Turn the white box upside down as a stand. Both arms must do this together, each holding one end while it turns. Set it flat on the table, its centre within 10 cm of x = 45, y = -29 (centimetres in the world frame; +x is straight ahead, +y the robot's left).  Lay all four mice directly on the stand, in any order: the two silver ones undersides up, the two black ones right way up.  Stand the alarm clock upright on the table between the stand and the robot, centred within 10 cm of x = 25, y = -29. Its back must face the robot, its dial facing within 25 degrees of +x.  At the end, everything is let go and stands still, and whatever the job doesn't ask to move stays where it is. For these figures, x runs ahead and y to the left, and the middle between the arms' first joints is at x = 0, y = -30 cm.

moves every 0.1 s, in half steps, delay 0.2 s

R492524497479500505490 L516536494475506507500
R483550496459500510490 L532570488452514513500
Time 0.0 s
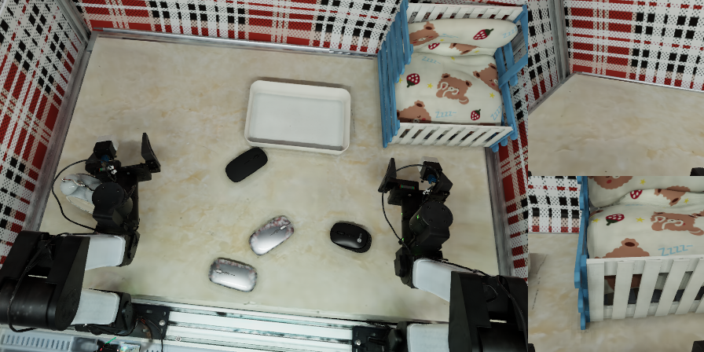C570 R593705330515520597599495486085 L430699342486510598599496515087

R469528506451498515479 L553568486440524517500
R458496515453498516484 L571550486439532521500
R451474518451498518475 L587536482438540523494
R449474514447500517483 L595538475434544525494
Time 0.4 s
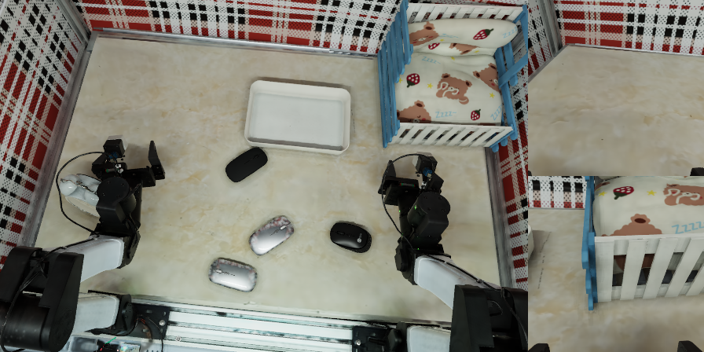C570 R589705332511535593599497489062 L435705341492529595600503507087

R447476510440500517486 L603544467425550528500
R445474506437502515494 L608546460421554530500
R445468506436502512500 L612540453417558533500
R445476506434502508500 L616540448413562535500
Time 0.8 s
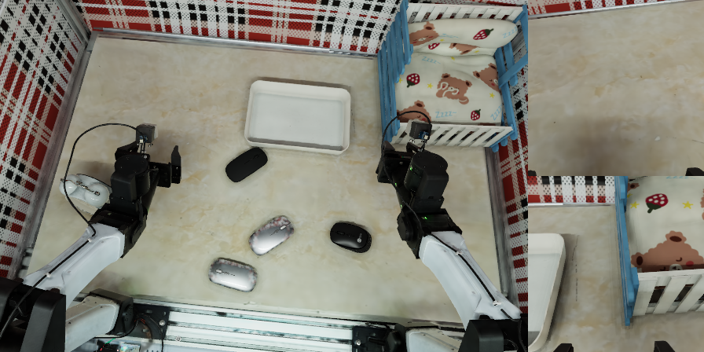C570 R578691341504554584600504493041 L454705340510558581597514478082

R448484501433502505500 L613542445412562536500
R452484496437504503500 L610536442413562535500
R457484492441504501500 L600530443418558531500
R461482490445504499500 L593524445424554530500
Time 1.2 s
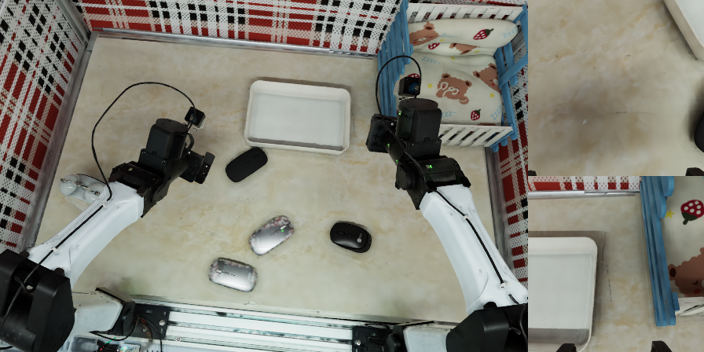C570 R570682347500570571600506494041 L472707339518583553585514449082

R466486489451504498500 L586516457437546525500
R471488485453504497500 L581510471449540518500
R475490487461504497500 L555506477465528512500
R477488494468504497500 L534504482477518506500
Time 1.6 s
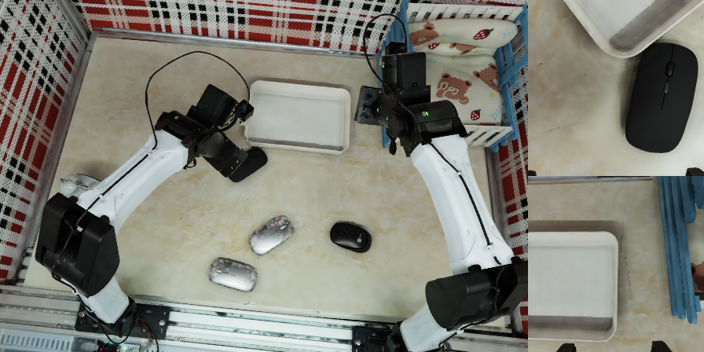C570 R562674353500581558600506493041 L489708339517596523569505428082

R482494495478504497500 L511502476485512504500
R485498497487502498500 L506500480489508502500
R493510485487502498500 L506500485492506502500
R497510486489502498500 L508500488493506500500
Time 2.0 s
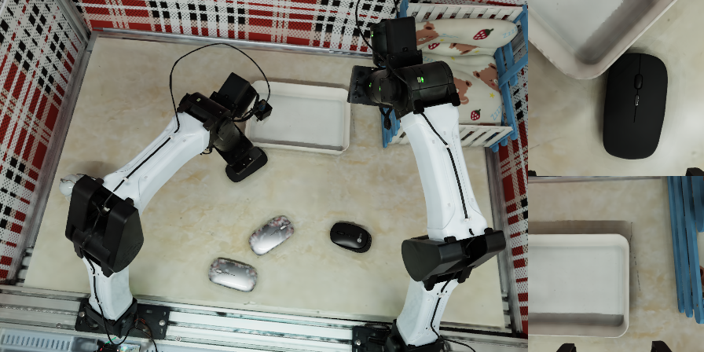C570 R558669357499585553600506492041 L492709339515598515564502423082

R499512487491502499500 L510500490496504499500
R498512492494502498500 L510502490496504499500
R497510493494502498500 L507502490
R497510493494502498500 L505500493
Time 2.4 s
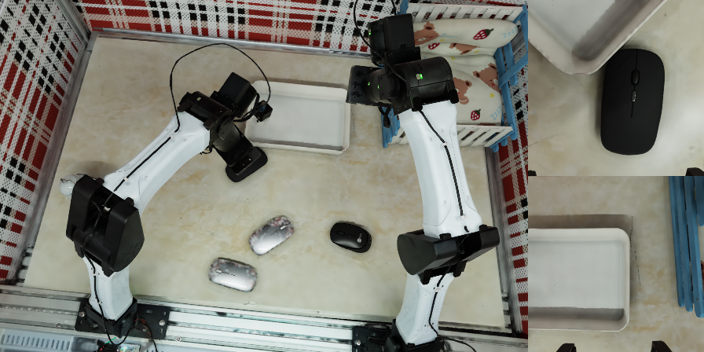C570 R558669356500586551600505492041 L493709338515598513563501423082

R499508494
R501506496
hold
hold
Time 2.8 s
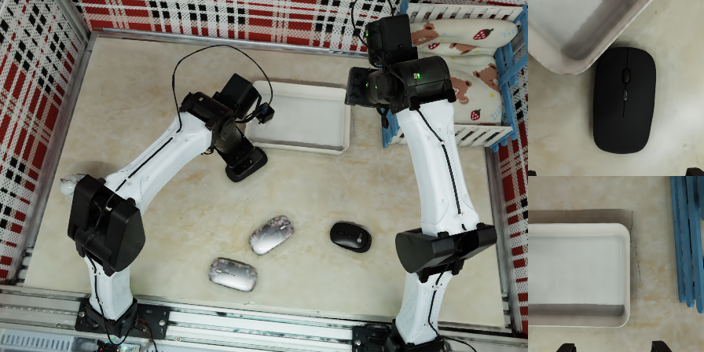C570 R558671355500587549600504491041 L493709337516598512563500422082

hold
hold
hold
hold
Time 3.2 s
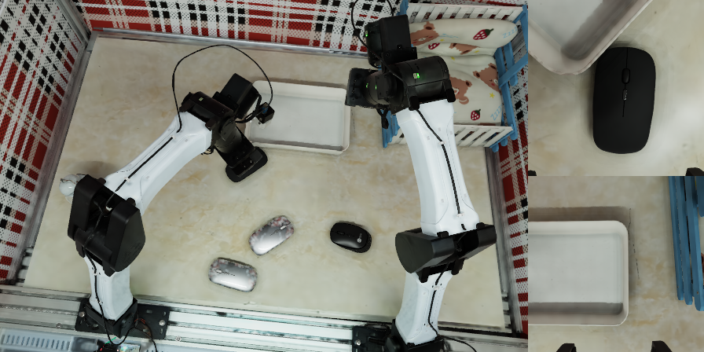C570 R558670355501587549600504491041 L493709337516598512563500422082

hold
L513522514505504496500
L525542524510508492500
L527576521509510494500
L523604509504510498500
L518604502499508502500
L513590502499504502500
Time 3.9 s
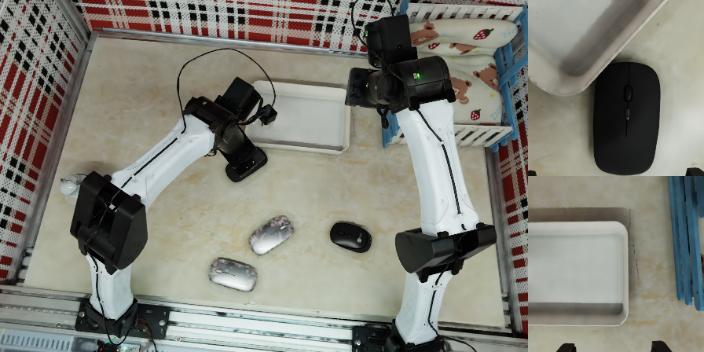C570 R558670355501587549600504491041 L495717339517598513560500420082

L509560504500502500500
L503540502
L503522502
L502514501
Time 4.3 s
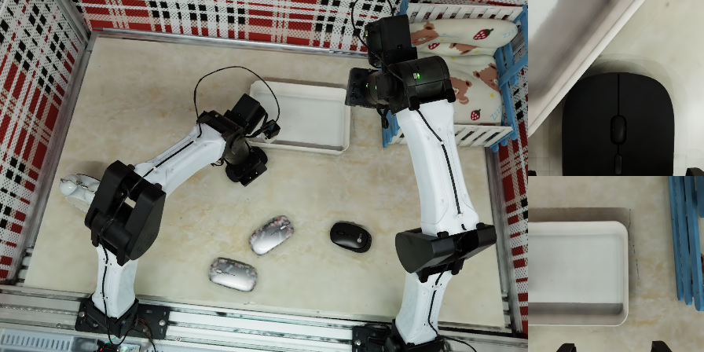C570 R558670355501587549600504491041 L497729338516598511558500419082

L500512500
L498512496
L498512496
L496512495
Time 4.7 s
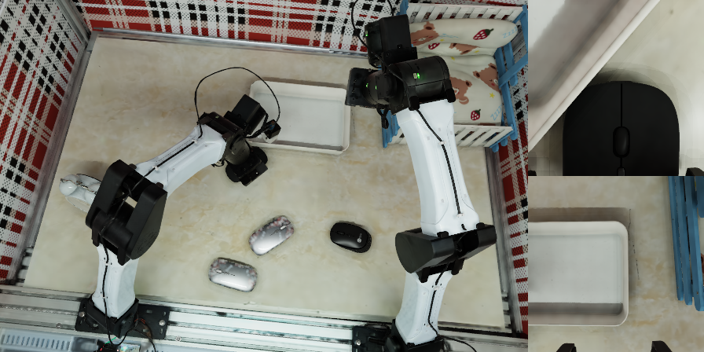C570 R558670355501587549600504491041 L497729339517598512558500419082

L498510496
L499508497
hold
hold
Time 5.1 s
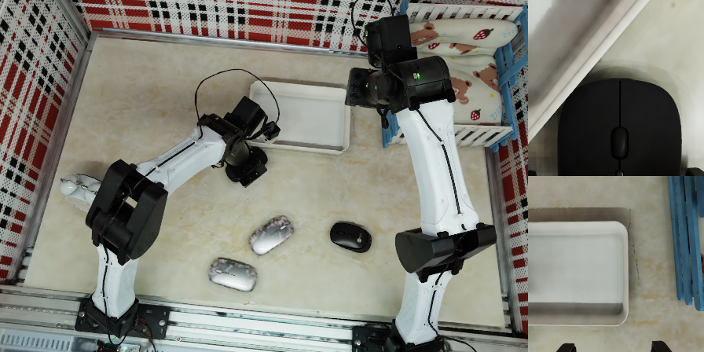C570 R558670355501587549600504491041 L497730338516598512558500419082

hold
hold
hold
L498500499497500501460
L498500499497500501460
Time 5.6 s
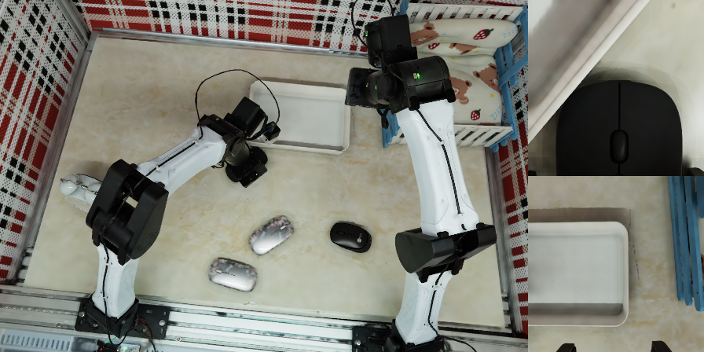C570 R558670355501587549600504491041 L497730338517598512558500419082

L498500499499500502460
L498498499499500502460
L498498499499500502460
L498498499500500500460
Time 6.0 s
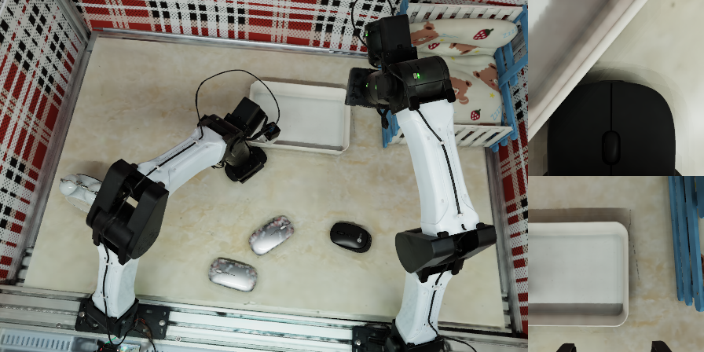C570 R558670355501587549600504491041 L497731338517598512558500419055

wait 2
L495496494496500502490
L491492489495500504490
L485472480495502504490
L480450476
L455434484503504499490
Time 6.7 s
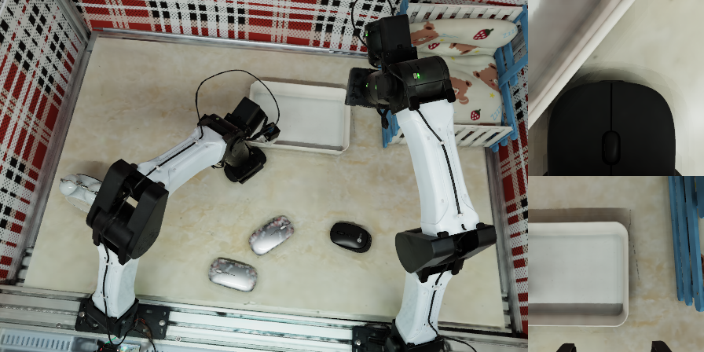C570 R558670355501587549600504491041 L496730337515598510558499418055

L434420493508506496490
L396430513513504492490
L364450528513498492490
L357480535513494495490
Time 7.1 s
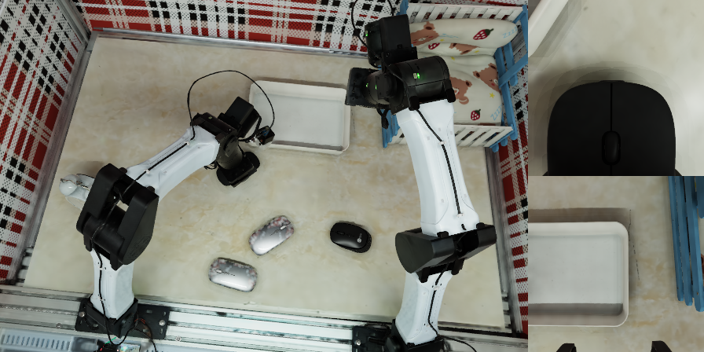C570 R558670355501587549600504491041 L485724335515599508557498418055

L369498539515492496490
L416514530515496493490
L451522525515498493490
L485518514515502493490
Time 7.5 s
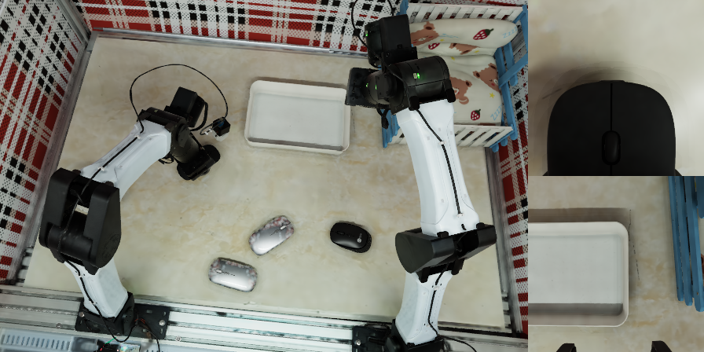C570 R558670355501587549600504491041 L463728337513599508563498422055

L499516512512502494490
L503512509509502494532
L502510504505500496532
L500510500504500498528
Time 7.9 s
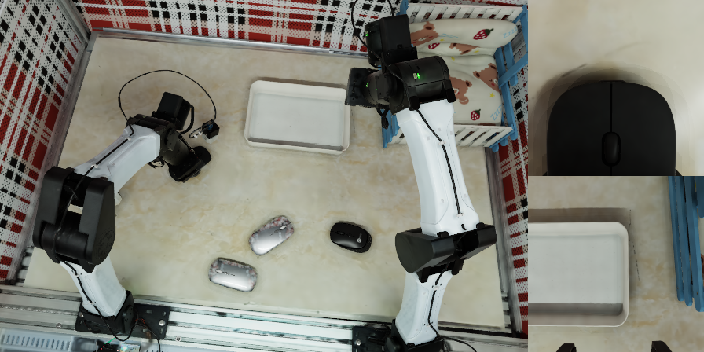C570 R558670355501587549600504491041 L461731338515598510562499422058

L498508499
L498506496
L496506492498500499500
L492496483494498501500
L488484475492498502500
L490452479493490503500
L490418486495480504500
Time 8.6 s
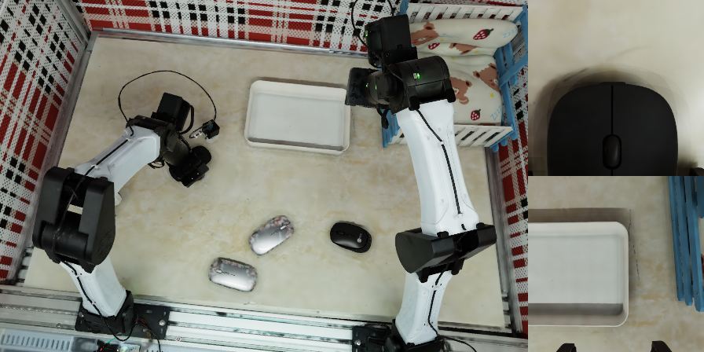C570 R558670355501587549600504491041 L461731337515599509562498422086

L514380512508460503488
L535350541523444501488
L565342554531436497478
L578346556533430494485
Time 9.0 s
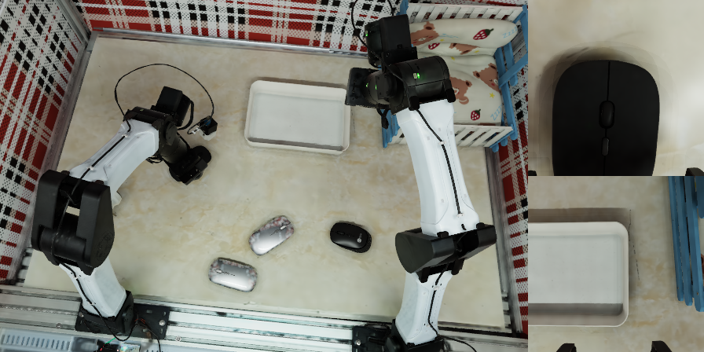C570 R558670355501587549600504491041 L463720338512599510571499429075

L580354553532424488476
L577362553531422483484
L576376552528422478487
L575390554524424475500
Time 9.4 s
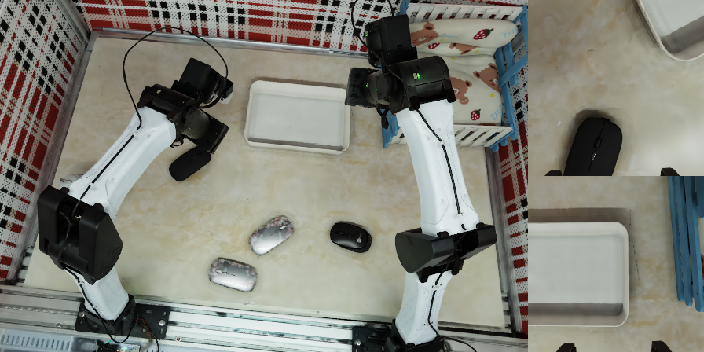C570 R558670355501587549600504491041 L481695348513594531587504451045

L569398552522434471500
L565402550522444471500
L544422538520458478500
L530440530517470482500
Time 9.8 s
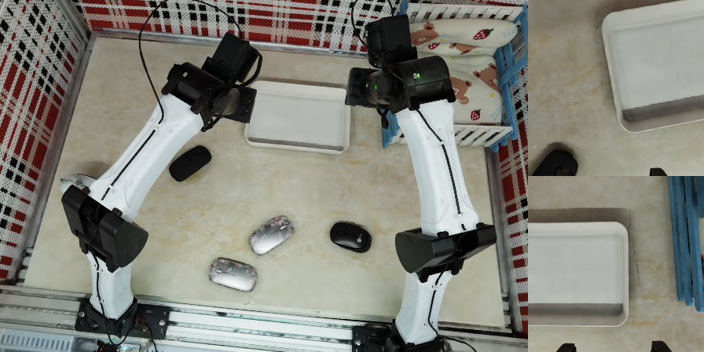C570 R558670355501587549600504491041 L497679356516587546597495477041

L506468516511480491500
L495480514508484496500
L490486510507488497500
L492486512507490497500
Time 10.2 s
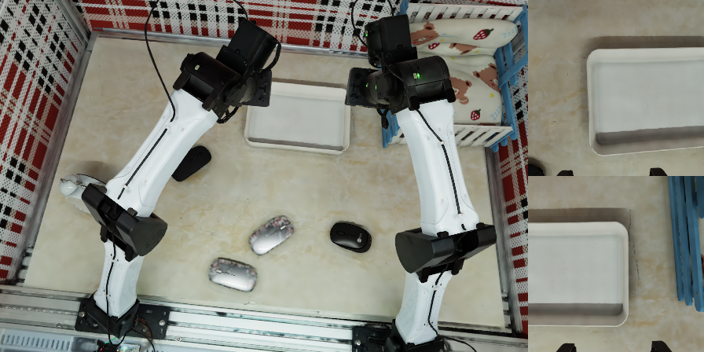C570 R558670355501587549600504491041 L502673359517584551598489485041

L494484513508492498500
L494484513508492498500
L494484513508492498500
L498486511507494497500
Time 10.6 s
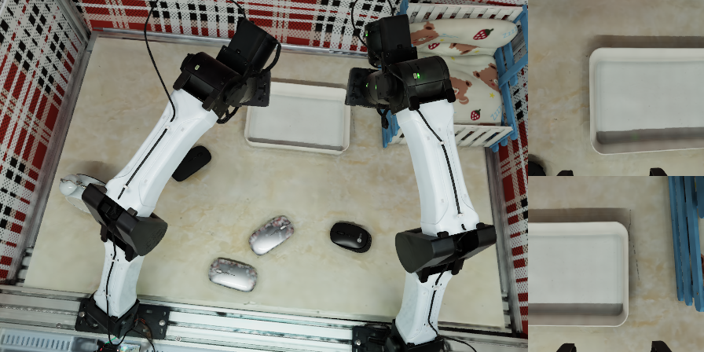C570 R558670355501587549600504491041 L501673359516584552599490487041

L499486509507498497500
L503488507505500496500
L502490504
L502494501
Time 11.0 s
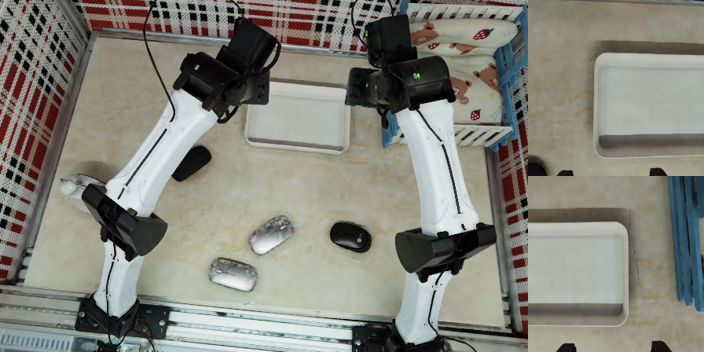C570 R558670355501587549600504491041 L501672360515583554599490489041

L500494500
L499496497
L499496497
L499496497
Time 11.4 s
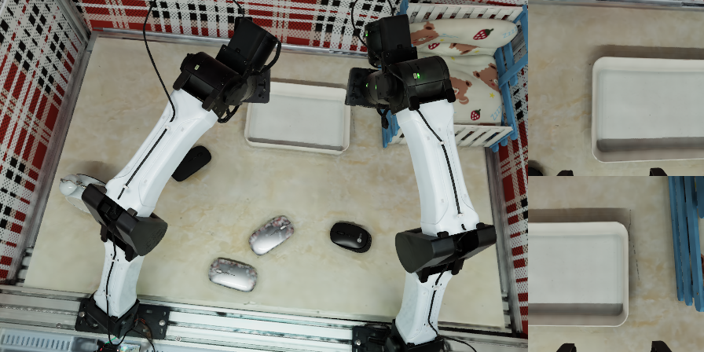C570 R558670355501587549600504491041 L501672361515582554599489489041

L499498497
L501498496
L501498496
L501498496
L499498497
L499498497
L499496497
L499496497
L499496497
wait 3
